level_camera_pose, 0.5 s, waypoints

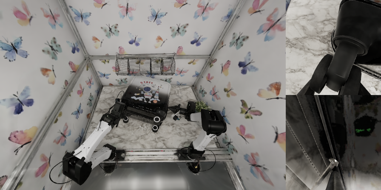R 244 781 476, -90 16 40, -6 -97 24, 0. L -181 706 391, -8 75 65, 99 2 10, 59. Camera 897, 0 78 63, 100 0 0
R561695369410516540494403524000 L455676348492575565599502510059

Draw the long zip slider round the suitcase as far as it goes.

R557696362410515541489401512000 L456676348494575566600501508024
